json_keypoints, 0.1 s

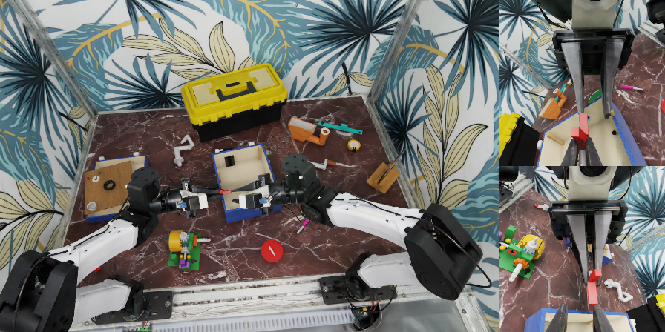R 219 8 198, 16 95 -28, 81 3 58, 25. L 230 57 199, 17 -98 -14, -81 -6 -59, 9. Camera -139 -7 882, 55 -3 -84, -8 -100 -1
{"right": {"points": [199.6, -105.4, 230.9, 200.4, 7.6, 184.8, 236.8, 9.1, 210.7]}, "left": {"points": [210.1, 174.5, 215.6, 218.5, 56.5, 190.4, 242.2, 58.2, 207.8]}}

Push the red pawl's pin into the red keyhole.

{"right": {"points": [204.0, -97.3, 237.2, 205.3, 16.8, 194.2, 240.7, 17.8, 220.5]}, "left": {"points": [209.5, 173.3, 218.0, 218.7, 55.1, 196.8, 234.8, 55.9, 208.7]}}
